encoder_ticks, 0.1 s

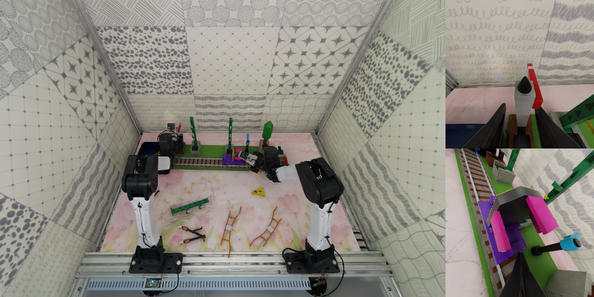R joints 18 118 60 29 -21 -48, 478 -80 67, 66 60 -45, 75 -42 52, 0. L joints -1 124 71 38 2 2, 597 298 123, 97 -4 -26, -4 -100 1, 46. Camera -135 44 878, 64 0 -76, 0 -100 0
2253,3394,2728,2381,1806,1500,0,2040,3459,2858,2481,2068,2065,46

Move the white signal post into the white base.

2253,3394,2728,2381,1806,1500,0,2040,3459,2858,2483,2068,2065,42
